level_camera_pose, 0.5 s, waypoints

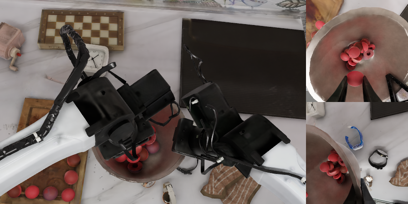R 123 704 241, -27 92 29, 94 32 -15, 8. L 5 673 231, 13 98 17, 86 -19 48, 28. Camera 863, 8 90 42, 100 -8 0
R531676310473592529594532485008 L501668308513598517586481548028

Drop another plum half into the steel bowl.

R531676310473592529594532485000 L502675309511598519585481549027
